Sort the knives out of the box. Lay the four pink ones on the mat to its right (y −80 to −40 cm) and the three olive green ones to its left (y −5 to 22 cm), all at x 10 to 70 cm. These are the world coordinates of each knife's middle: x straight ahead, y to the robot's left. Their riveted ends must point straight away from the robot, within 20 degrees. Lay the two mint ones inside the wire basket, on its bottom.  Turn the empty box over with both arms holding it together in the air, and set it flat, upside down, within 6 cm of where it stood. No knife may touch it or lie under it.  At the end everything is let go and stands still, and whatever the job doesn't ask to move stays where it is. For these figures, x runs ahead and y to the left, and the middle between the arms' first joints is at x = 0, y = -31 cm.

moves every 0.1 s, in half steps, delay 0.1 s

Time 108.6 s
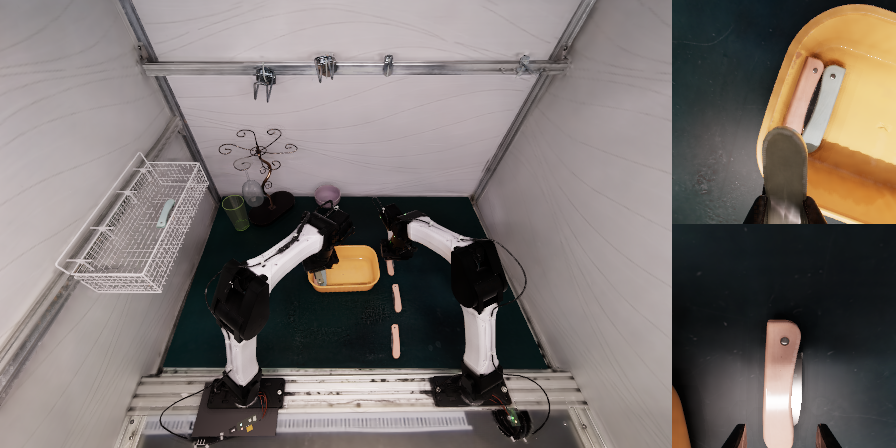C550 R551708380500599516600500501038 L483687357484597518592508538021

L438492453503462495500
L437496454505458493500
L442500457506464495500
L443502462508462494500
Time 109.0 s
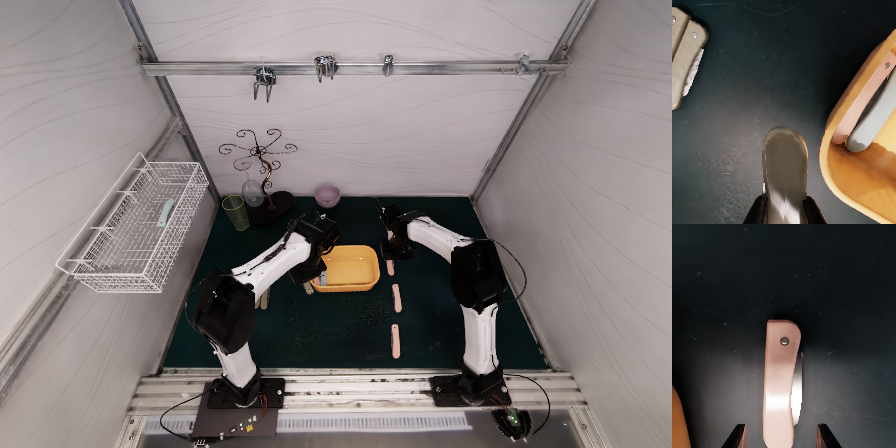C550 R551708380500599516600500501038 L473689348481597513583509554021

L443510462509460495500
L448512463509464495500
L446516462509462495500
L445518463509460495500
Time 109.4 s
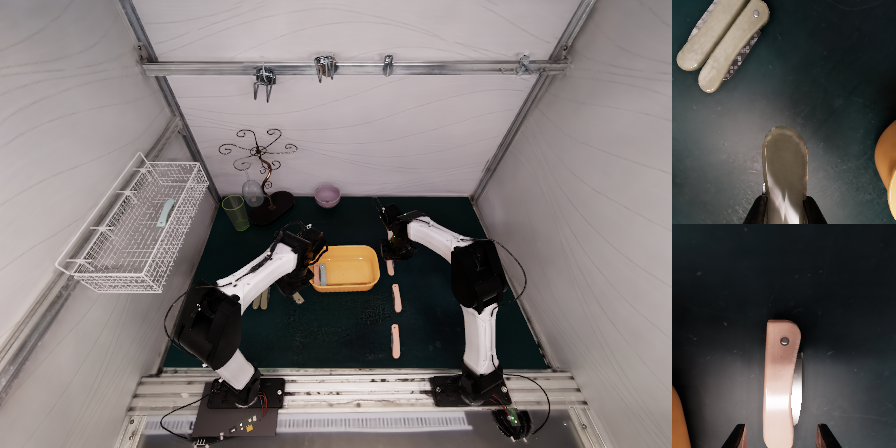C550 R551708380500599516600500501038 L465693341479597510573509568021

L447518466509462495500
L445520463509460498500
L445522463510460497500
L449520465509464498500
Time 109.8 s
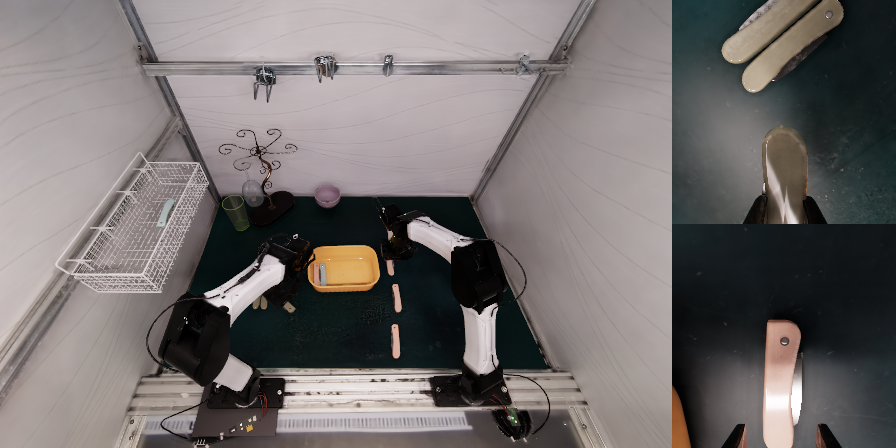C550 R551708380500599516600500501038 L456698335478597508559507580021

L445522463510462499500
L443524462510462499500
L448524463510464499500
L445524463508464501500
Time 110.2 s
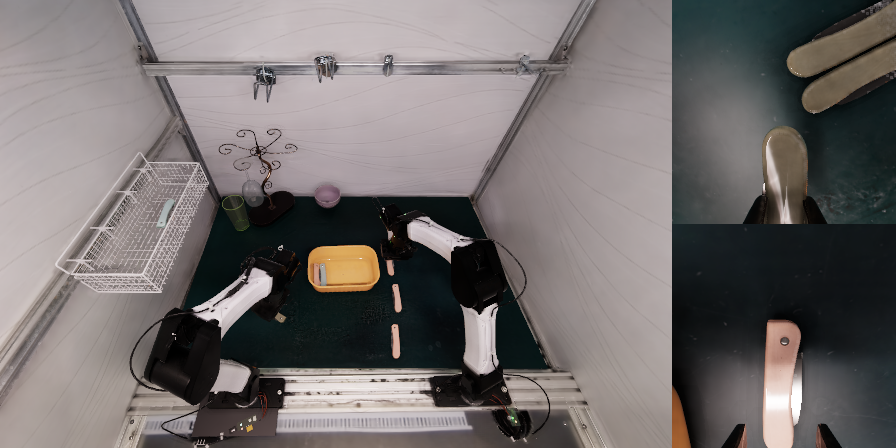C550 R551708380500599516600500501038 L448703328477597505543506590021

L443526464510462502500
L445524466510466502500
L463538479508478503500
L482552497508488503500
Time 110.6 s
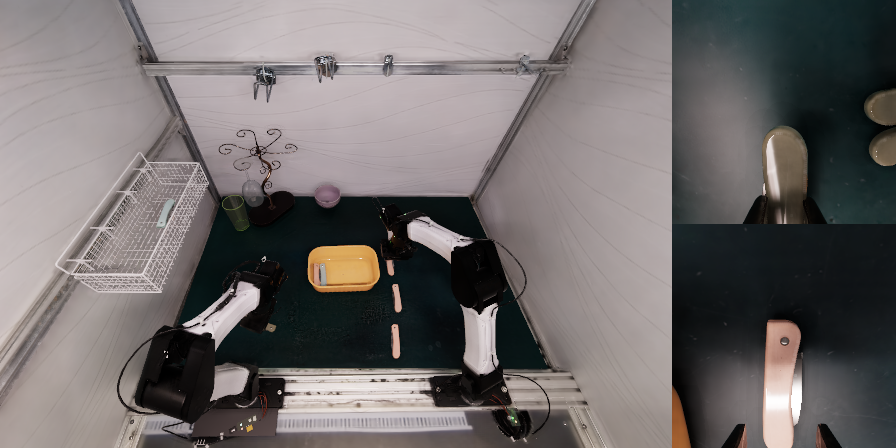C550 R551708380500599516600500501038 L440709321477597502526504596021

L491550505505496503500
L492538509505496503500
L493516514508498503517
L493504511508498503517
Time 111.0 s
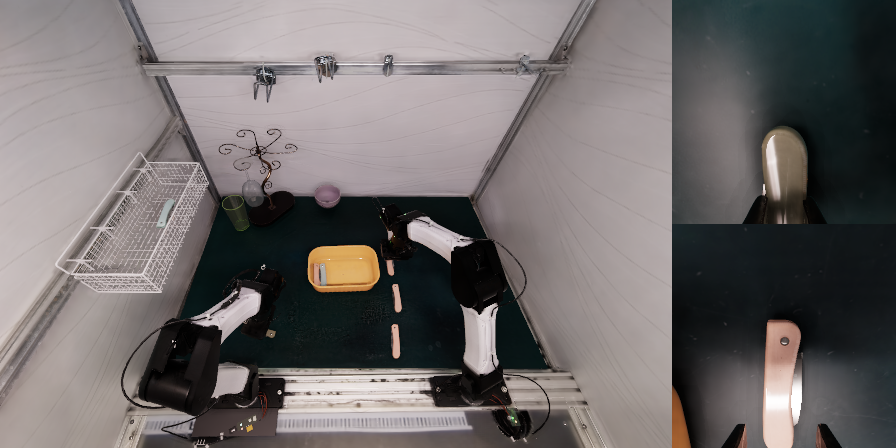C550 R551708380500599516600500501038 L439716320477597501524504597023

L491504505505498503511
L489504496
L489504496
L488504495
L489458493497498490500
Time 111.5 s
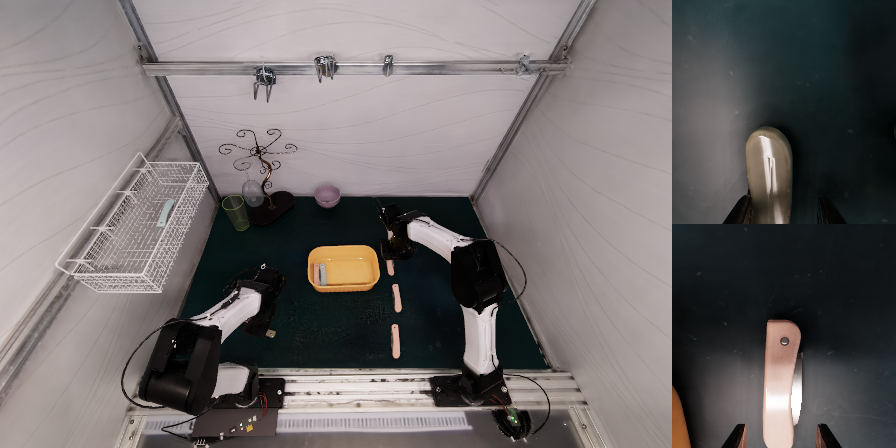C550 R551708380500599516600500501038 L439716321477597504524502597037

L492414494495498475500
L495416497487546479500
L503442492481600487500
L505484472469642500500
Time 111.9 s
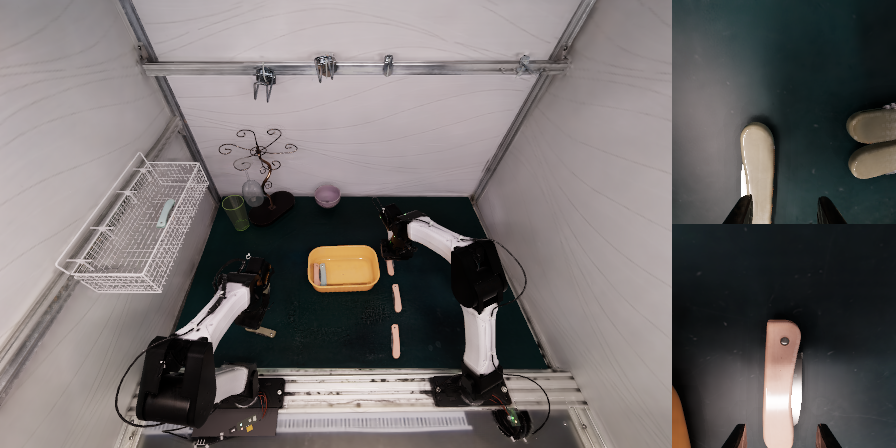C550 R551708380500599516600500501038 L438706325485599507528498596037

L501498470467660505500
L499496483471666506500
L498496488474670506500
L498496491475672505500
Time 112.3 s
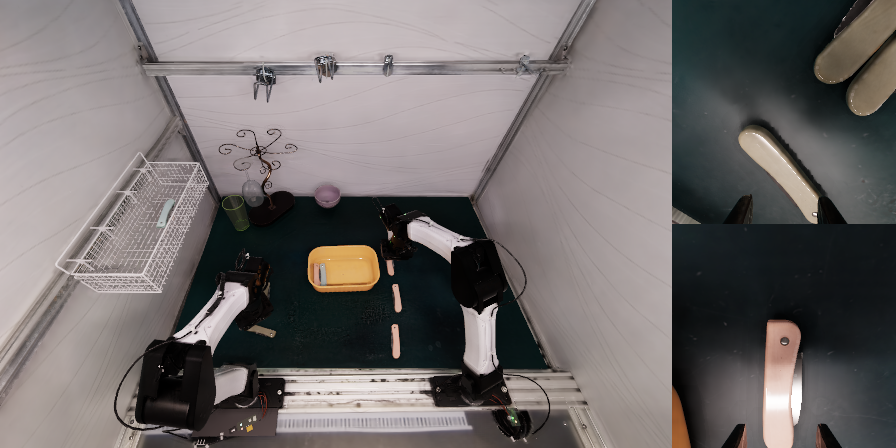C550 R551708380500599516600500501038 L439706322487599503579508561037

L498496491475674505500
L498496494475676505500
L498496494475676505500
L498496494477676504500
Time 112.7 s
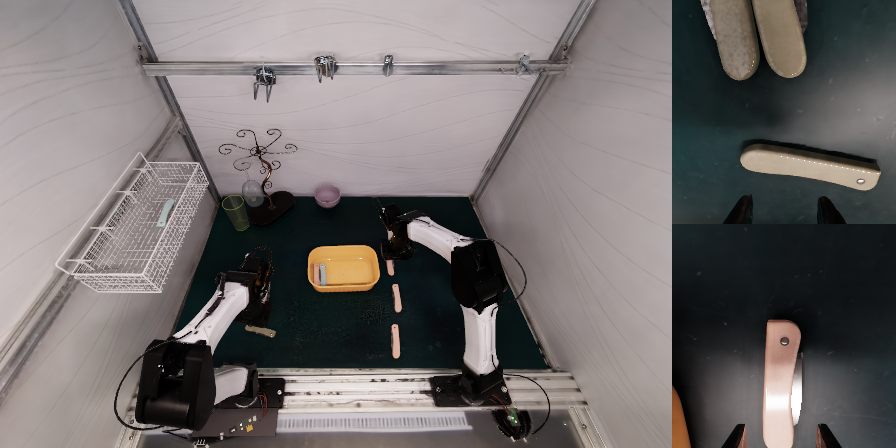C550 R551708380500599516600500501038 L438706322487599502596513473037

L499496496477676504500
L499496496477676504500
L497494497478674505500
L500488494483642496500
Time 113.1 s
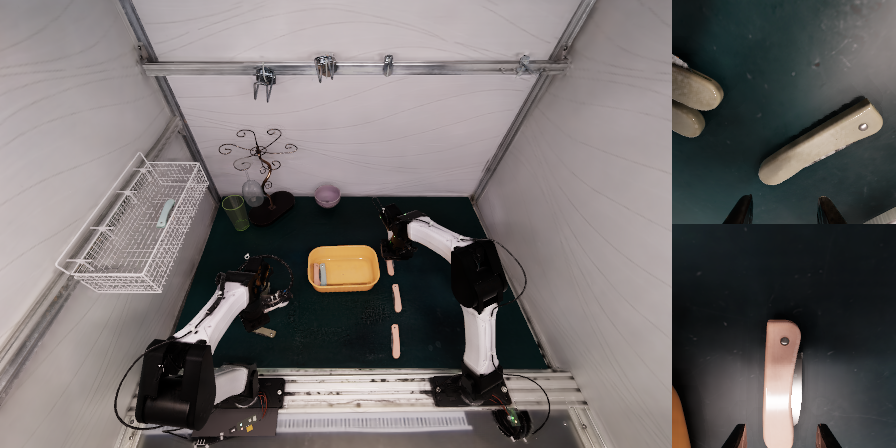C550 R551708380500599516600500501038 L438706322487599502553509416037

L502482493487608488500
L506478492489580481500
L513472494492568475500
L516476494495548478500
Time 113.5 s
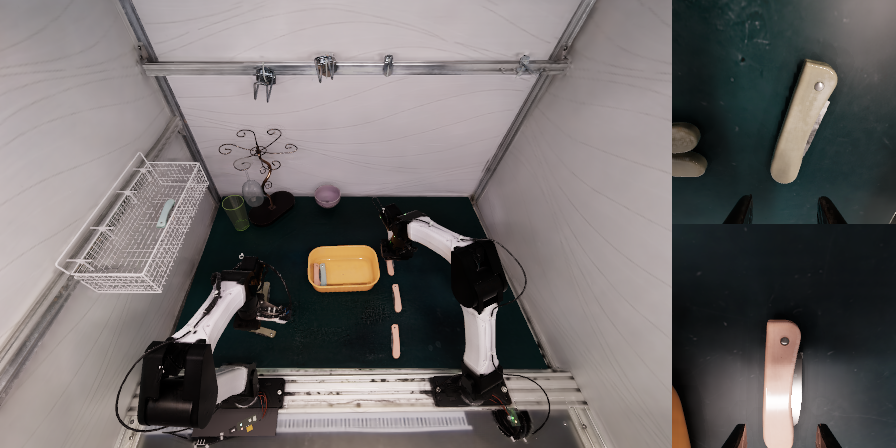C550 R551708380500599516600500501038 L437705321490599500498500400037

L515482493497532484500
L513488494498518488500
L512488495499510490500
L509488498501506492500
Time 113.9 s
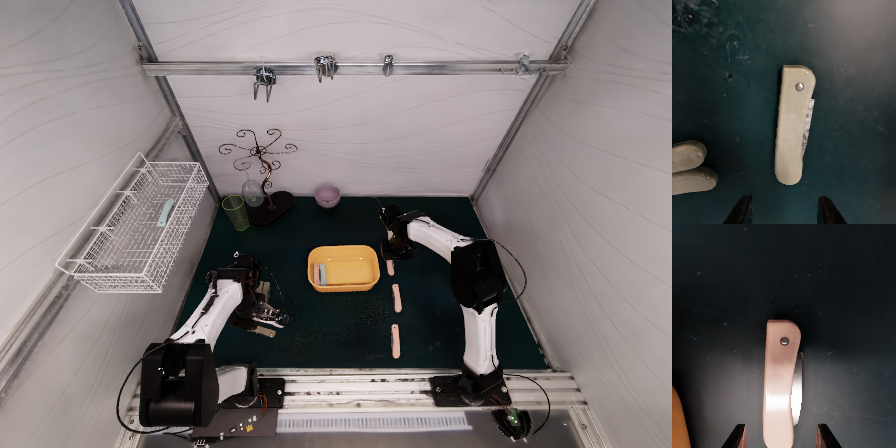C550 R551708380500599516600500501038 L438704321496600499480498402037

L507488496500504494500
L506490498
L504492499
L502494499
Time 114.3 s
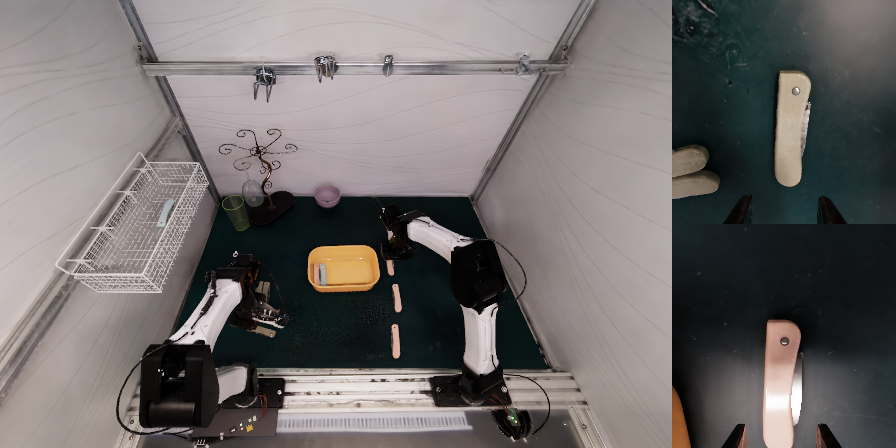C550 R551708380500599516600500501038 L439703321499600498478498402037

hold
hold
hold
hold
